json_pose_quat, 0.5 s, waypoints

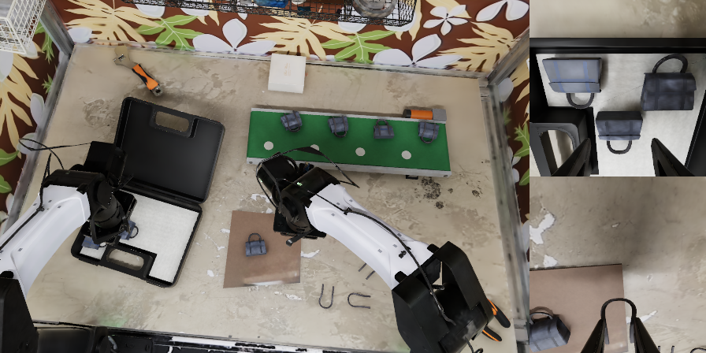R 278 -70 56, 5 -5 -100, -6 -100 5, 26. L 252 314 53, 1 10 -99, 98 -21 -1, 55. Camera 62 -3 875, 37 2 -93, 8 -100 1
{"right": {"position": [0.278, -0.070, 0.056], "rotation": [0.025, 0.999, -0.028, 0.026], "gripper": 0.026}, "left": {"position": [0.252, 0.314, 0.053], "rotation": [0.036, -0.778, -0.626, -0.036], "gripper": 0.055}}

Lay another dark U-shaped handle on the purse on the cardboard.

{"right": {"position": [0.250, 0.004, 0.053], "rotation": [0.005, 0.997, 0.074, 0.003], "gripper": 0.016}, "left": {"position": [0.252, 0.314, 0.046], "rotation": [0.036, -0.777, -0.627, -0.035], "gripper": 0.054}}
